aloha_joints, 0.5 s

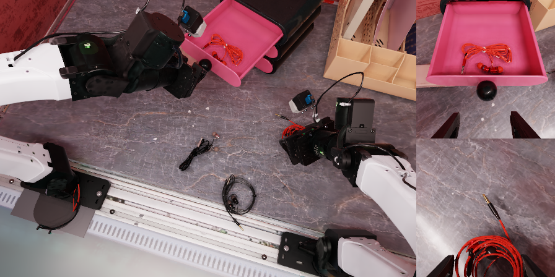R joints 14 68 26 -14 -19 -24, 251 -188 42, 43 43 -80, 70 -72 -1, 66. L joints -48 71 54 -27 -18 -16, 274 73 188, 69 -31 -65, -42 -91 0, 52. Camera -89 -65 704, 39 11 -92, 27 -96 0
[-0.842, 1.244, 0.948, -0.465, -0.311, -0.287, 0.57, 0.250, 1.191, 0.458, -0.253, -0.329, -0.416, 0.73]

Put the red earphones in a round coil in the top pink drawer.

[-0.842, 1.244, 0.948, -0.465, -0.311, -0.287, 0.58, 0.307, 1.194, 0.971, -0.758, -0.293, -0.373, 0.53]
